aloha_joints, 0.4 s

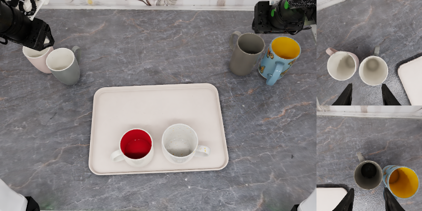R joints 6 111 107 -56 2 3, 483 -252 205, 50 3 -87, 5 -100 -1, 45. L joints 5 106 100 -61 10 22, 439 316 194, 40 -12 -91, -34 -94 -3, 45. Camera 0 2 714, 44 2 -90, 2 -100 -1
[0.091, 1.844, 1.749, -1.062, 0.174, 0.385, 0.48, 0.106, 1.935, 1.872, -0.979, 0.028, 0.055, 0.48]

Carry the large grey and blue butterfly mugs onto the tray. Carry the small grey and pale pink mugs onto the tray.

[0.154, 2.050, 2.012, -1.289, 0.217, 0.618, 0.51, 0.047, 2.120, 2.116, -1.258, 0.047, 0.147, 0.51]
